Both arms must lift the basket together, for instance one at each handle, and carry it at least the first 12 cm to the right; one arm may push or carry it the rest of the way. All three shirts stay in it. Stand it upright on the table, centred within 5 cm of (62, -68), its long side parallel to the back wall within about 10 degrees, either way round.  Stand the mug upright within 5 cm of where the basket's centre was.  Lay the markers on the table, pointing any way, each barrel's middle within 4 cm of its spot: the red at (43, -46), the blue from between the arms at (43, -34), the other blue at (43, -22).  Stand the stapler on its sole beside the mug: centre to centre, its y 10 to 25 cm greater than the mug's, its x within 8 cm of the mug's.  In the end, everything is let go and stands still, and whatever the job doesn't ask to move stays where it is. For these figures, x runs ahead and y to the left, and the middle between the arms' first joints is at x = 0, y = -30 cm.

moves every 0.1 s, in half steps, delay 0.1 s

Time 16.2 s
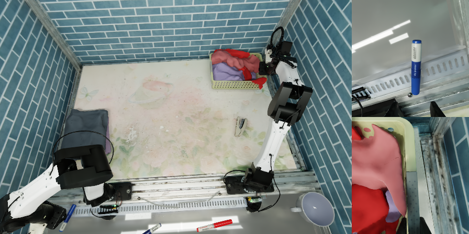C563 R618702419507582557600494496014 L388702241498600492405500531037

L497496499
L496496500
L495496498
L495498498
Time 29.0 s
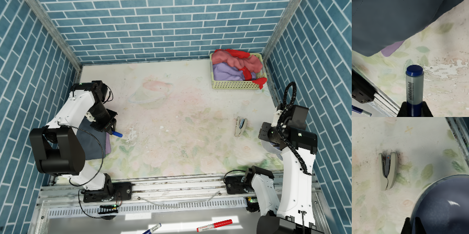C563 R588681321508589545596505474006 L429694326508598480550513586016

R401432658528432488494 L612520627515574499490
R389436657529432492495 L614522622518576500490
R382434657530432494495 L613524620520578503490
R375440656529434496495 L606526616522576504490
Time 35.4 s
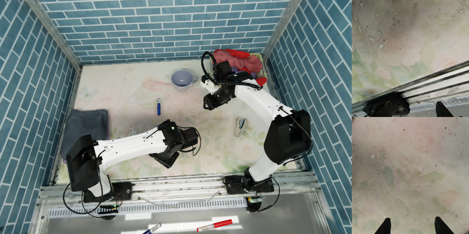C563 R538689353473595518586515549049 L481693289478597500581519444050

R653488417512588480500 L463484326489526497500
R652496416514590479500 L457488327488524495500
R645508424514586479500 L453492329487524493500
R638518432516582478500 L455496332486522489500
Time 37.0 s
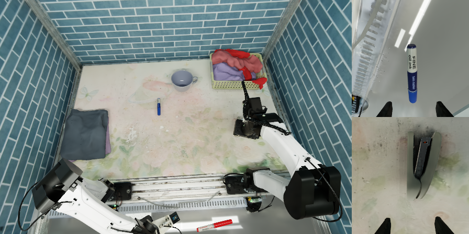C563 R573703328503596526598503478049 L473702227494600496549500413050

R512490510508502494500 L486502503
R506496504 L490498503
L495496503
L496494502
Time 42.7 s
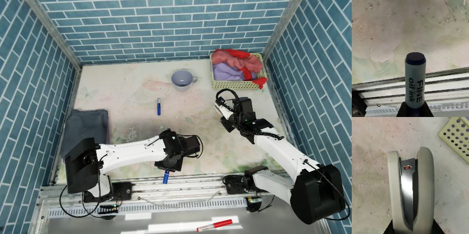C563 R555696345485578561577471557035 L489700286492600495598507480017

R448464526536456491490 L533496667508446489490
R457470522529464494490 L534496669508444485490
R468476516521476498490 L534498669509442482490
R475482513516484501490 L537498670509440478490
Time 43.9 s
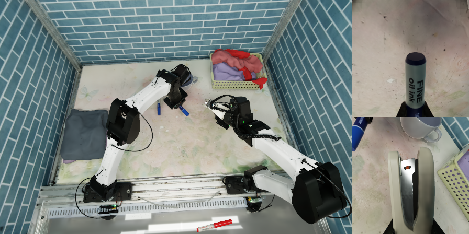C563 R545690350470566569555452569035 L502706366521597511574477564017

L517554552506480486490
L517556534505488488490
L512552523505492493490
L509546518504494494490
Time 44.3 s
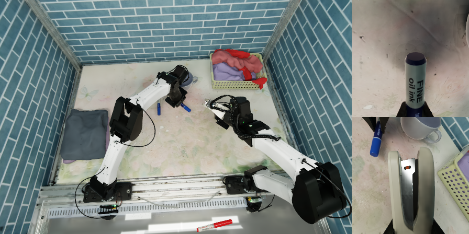C563 R545690350470565570555452568035 L504714372524596515566472570017

L509530518504496495490
L509516518504496495490
L506508517504496495490
L505508513503496496490
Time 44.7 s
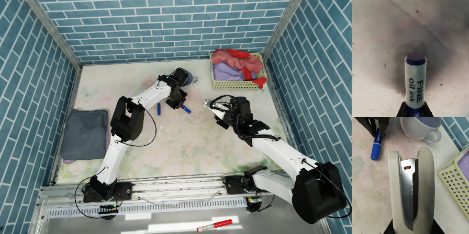C563 R545690350470565570555452568035 L504718372525596515566472570017

L505508513
L504508512
L503506510
L503502510
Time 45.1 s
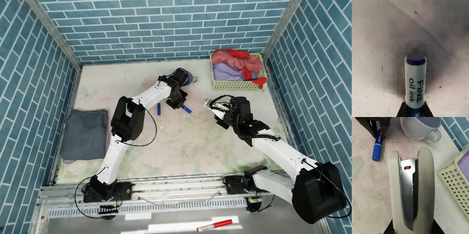C563 R545690350470565570555452568035 L505719373525595516565471570017

L502498508
L501498506
L500498504
L500496504
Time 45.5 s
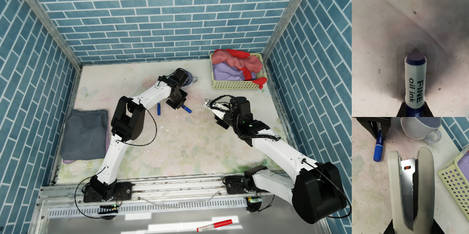C563 R545690350470565570555452568035 L505719373526595516564470571017

L502496504
hold
hold
hold
hold
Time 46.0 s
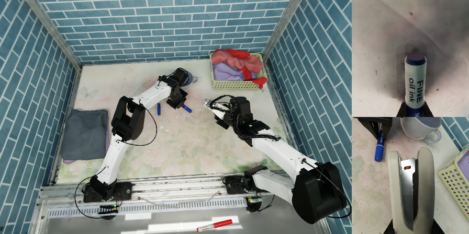C563 R545690350470565570555452569035 L505719374527595516564470571017

L500498500500500500540
L500500500500500500540
L496478497500500500534
L486466487497500504506
L480426479497510504500
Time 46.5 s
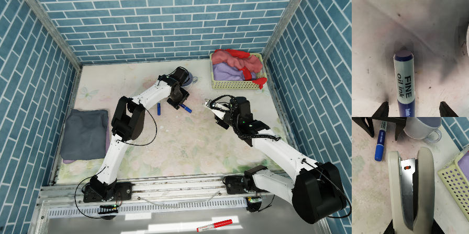C563 R545690350470566569555453569035 L506718375528594518564468570058

L477384473501520502500
L480358470513548498500
L484344463521572494500
L489356456527588491500
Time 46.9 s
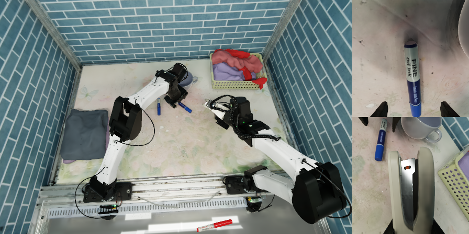C563 R545690350470566569555453569035 L503708372527595514572471563059

L491378451529598492500
R490496503505492497490 L492402445529602492500
R480494506511484495490 L492416441529604492500
R463488512521468489490 L491420439533604490500
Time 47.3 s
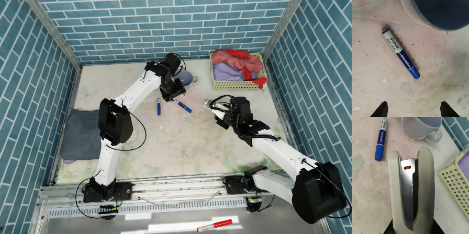C563 R545690350470565569554452569035 L501691368537592513589461523059

R447482516530456485490 L491418439537604488500
R428480517541440479490 L491412437539604485500
R417478518548432475490 L493410438543604483500
R410474517556426474490 L493416438542598481500
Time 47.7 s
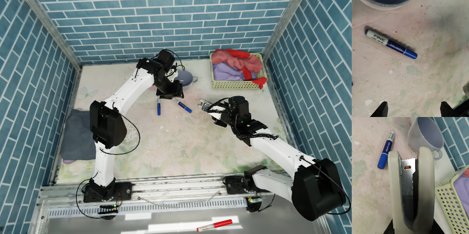C563 R539688352461559570536439571035 L499682361545589506587458475059

R405468517561424474490 L493422438540594482500
R409466515562428475490 L495432442536582482500
R412466511562432477490 L496438448534572483500
R424464510558442482490 L498446456528556484500
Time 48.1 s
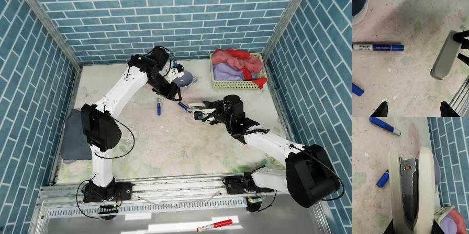C563 R527687354444550567503421561035 L498674356552585500565460436059

R430460509554448486490 L499450462523544484500
R444460508545460491490 L500460469514530488500
R453460508538466494490 L501468475508520489500
R464462509529476499490 L503472479506514490500
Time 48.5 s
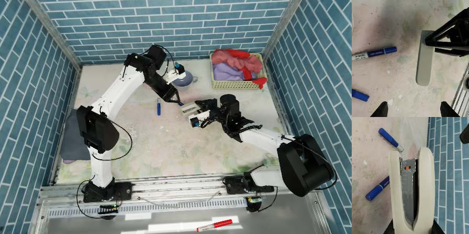C563 R520686354434543562483412543035 L497671353555584497551464422059

R473468509520484503490 L503472483506510490500
R479474506513490504490 L503472485504508491500
R481480507509492504490 L503472485504506491500
R483482506508494503490 L502474486504504494500
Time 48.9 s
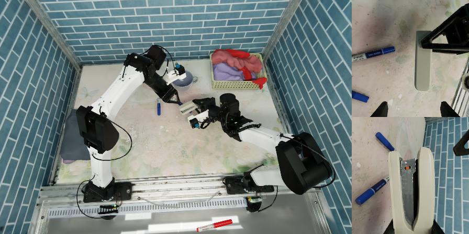C563 R518684354430539560480409536035 L498670352556583496548464420059

R483482506506494504490 L502480490504502494500
R488484506506496504490 L502490495
R491488505504496503490
R496494502 L503506505
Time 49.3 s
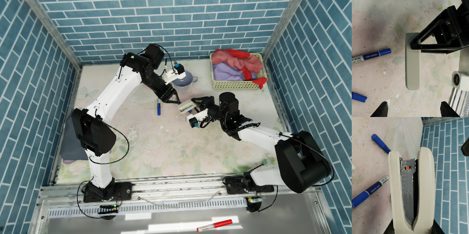C563 R516683355429537560480408534035 L498666350558581497545464419059

L504506507
L501504506
L502506504
L500506504
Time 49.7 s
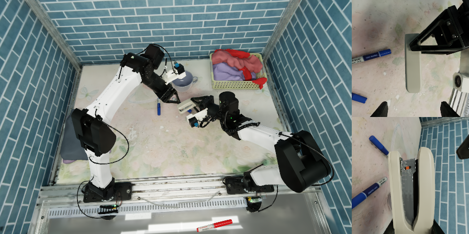C563 R516682355428536559480407532035 L498667350559581497545464418059

L499506503
L501504502
L501504502
L499504503
L499504503
L500504500
L500504500
L500504500
L500504500
hold
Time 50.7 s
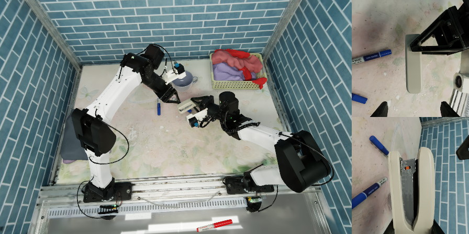C563 R516682355428536559480408533035 L498667350559581497545464418059

hold
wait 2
L513516498
L525528496496500502500
L540548495
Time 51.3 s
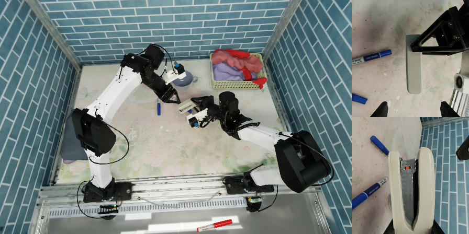C563 R516682355428537559480408533035 L498668350559581497546464419059

L553560498
L555564497
L551560503
L540544509507496501500
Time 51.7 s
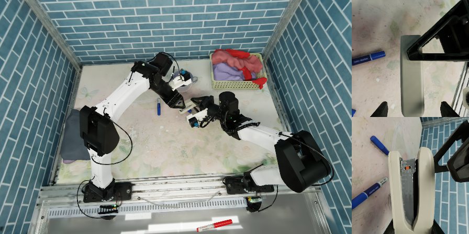C563 R516682355428537559480408533035 L504677349558581494545461420059

L532532510507496501500
L522518509507498501500
L515508508
L507506505
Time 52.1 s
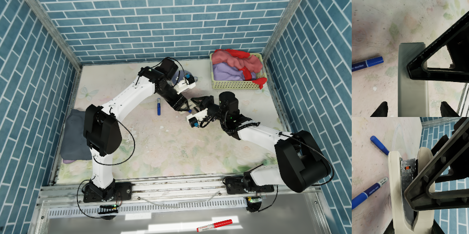C563 R516682355428537559480408533035 L509682349559581496546463419059

L505506502
L504506500
L504506500
L504506500
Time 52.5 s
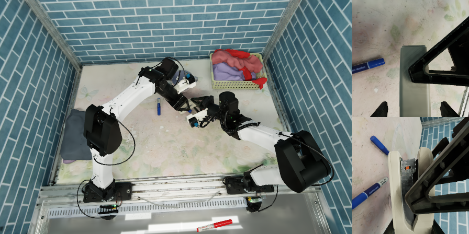C563 R516682355428537559480408533035 L509682350559581497546463419059

L502504499
hold
hold
hold
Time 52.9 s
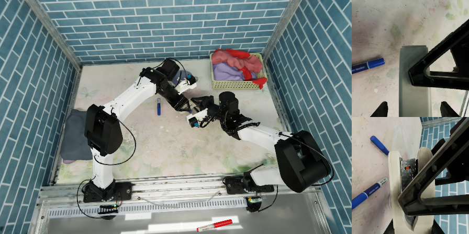C563 R516682355428537559480408533035 L509683350558582497546464419059

L500498500499500498460
L500498500499500498460
L500498500499500498460
L500498500500500500473
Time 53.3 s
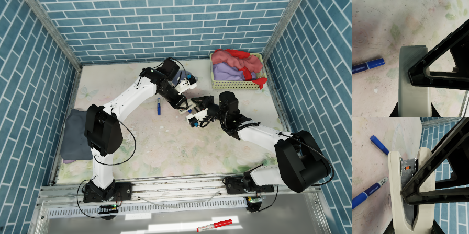C563 R516682355428537559480408533035 L509683350558582497546464419028

L500498500500500500473
L500498500500500500473
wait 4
R500500500500500500528
R502500499500500500528
R517492485500500500524
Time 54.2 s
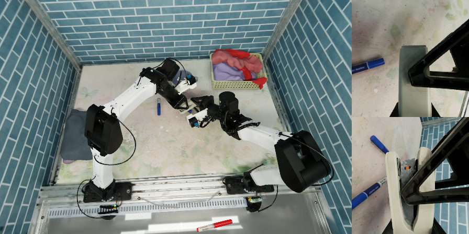C563 R516682355428536559480408533049 L509683350558582497546464419028

R534488469
R555484436495500498500
R574488411489500497500
R554506381471502488500 L487504514502494504490
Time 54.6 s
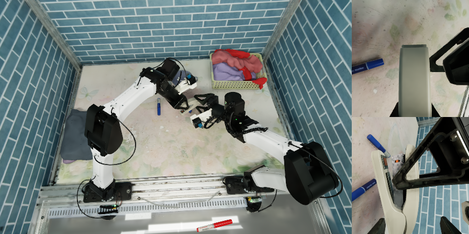C563 R519677353428534561481407531061 L510682349558581496546463419028

R529548359448506477500 L478506527504492503490
R509594336422510466500 L459512548505486506490
R510616326407518458500 L441520566507480510490
R528608322406526452500 L419526593511472512490
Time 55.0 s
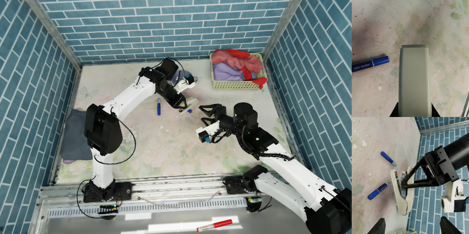C563 R522669330428542555478411539061 L506684352556583499550466421028

R543602321407532446500 L407528608516468514490
R559598322414534441500 L396528622520464517490
R570592330421538437500 L392526631525462519490
R578582341432540438500 L390526637527462518490
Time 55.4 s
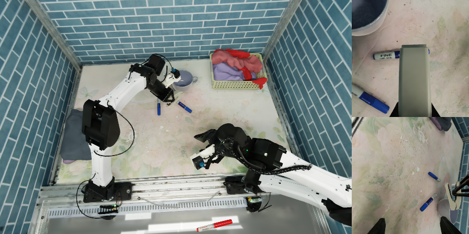C563 R519675303435568535465433566061 L493690364548587509564472428028

R581572351443542437500 L388526638530462519490
R583560359454544440500 L395526632529464517490
R581550364462546443500 L398526626529464517490
R580546363470548446500 L411528612527468513490
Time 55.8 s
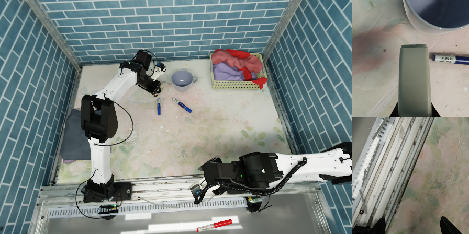C563 R524682270459591509455472585061 L473698384533591526580487442028

R578544362475550447500 L422530603526472511490
R574544368483548453500 L445538582524480508490
R567546376487548457500 L465546567522486504490
R555558409493542468500 L482544549519492502490
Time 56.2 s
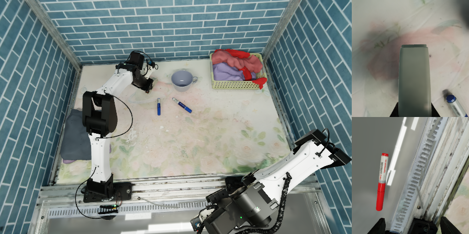C563 R532688243481598498461494592061 L461707396523591535587496452028

R538572438496536475500 L491550531514494502490
R526574476502528481500 L494544523512496501490
R521576503506518486500 L495534521511496499490
R524558517509510487500 L496516522511496499490
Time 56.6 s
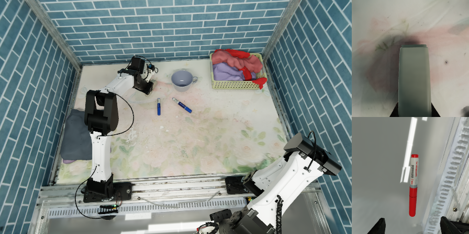C563 R534695231488599494475503597061 L460716398522590538588499453028

R524540521510504488500 L494508519509496500490
R525530523512502487500 L494508514507496501490
R527528527513502486500 L494510510504496500490
R531530529515502486500 L494510510
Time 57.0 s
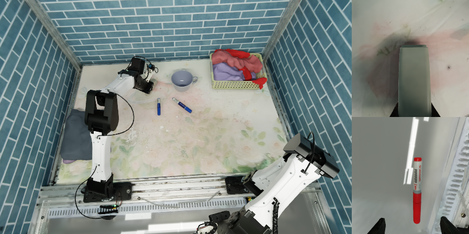C563 R534698229487599492477505597061 L460716400522589541588499453028

R532530531517500485500 L493512508
R528526528515500486500 L495510507
R522516520511500490500 L495508503
R514506513506500495500 L495506503
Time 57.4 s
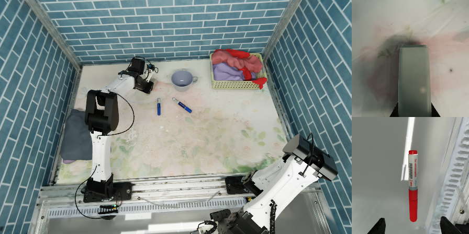C563 R536701232491600496478502598061 L460716401522588542589500454028

R508502507 L496504500
R504500503 L496502500
L495502498
L496502497
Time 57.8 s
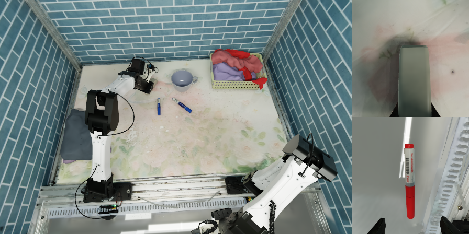C563 R537701233493600498478500598061 L460717401522588543589500454028

L496502497
L498504496
L498502496
L498502496
L498502496
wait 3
R491512496500500500488 L499502498500500500533
R484528490500502500488 L499502498500500500533
R481552489500502500494 L497480495500500500528
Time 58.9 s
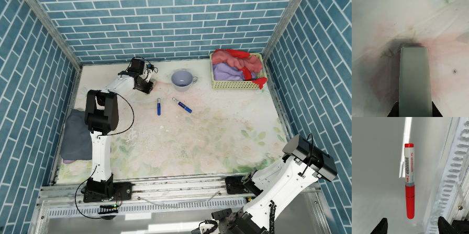C563 R537702233493600498478500598053 L459717401521588543589500455045

R478572489 L499450494
R478572489 L495408482
R475566486496500505500 L491364473506502499500
R474550484495500507500 L470336450510502497500
